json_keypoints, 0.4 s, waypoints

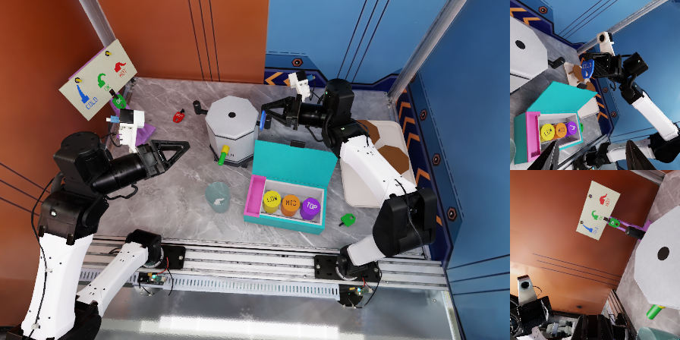R 349 -25 335, 19 98 -9, 32 -15 -93, 6. L 170 165 395, 62 -75 -22, -29 -49 82, 56. Camera -141 -9 913, 46 1 -89, 6 -100 2
{"right": {"points": [326.7, -142.0, 345.9, 344.9, -22.6, 347.1, 353.4, -26.6, 322.3]}, "left": {"points": [95.3, 255.1, 422.4, 158.6, 146.4, 426.9, 180.9, 183.5, 364.0]}}

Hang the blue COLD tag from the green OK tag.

{"right": {"points": [274.1, -77.9, 378.3, 257.6, 38.8, 403.3, 267.2, 42.2, 384.4]}, "left": {"points": [102.9, 241.0, 419.5, 137.7, 121.7, 440.8, 171.1, 144.9, 374.5]}}
